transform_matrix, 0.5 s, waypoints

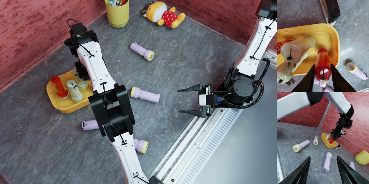R 93 -18 174, 77 63 -7, 58 -66 47, 61. L 434 75 114, 17 -10 -98, -48 -88 1, 35. Camera -27 365 862, 32 -40 -86, -77 -63 0
right matrix: -0.249 0.582 0.774 0.093 0.403 -0.664 0.629 -0.018 0.881 0.469 -0.069 0.174; gripper: 0.061
left matrix: 0.863 -0.477 0.165 0.434 -0.467 -0.879 -0.096 0.075 0.191 0.006 -0.982 0.114; gripper: 0.035

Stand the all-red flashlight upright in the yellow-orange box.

right matrix: -0.248 0.581 0.775 0.093 0.403 -0.666 0.628 -0.018 0.881 0.469 -0.069 0.174; gripper: 0.062
left matrix: 0.867 -0.477 0.145 0.435 -0.468 -0.878 -0.097 0.075 0.173 0.016 -0.985 0.105; gripper: 0.052
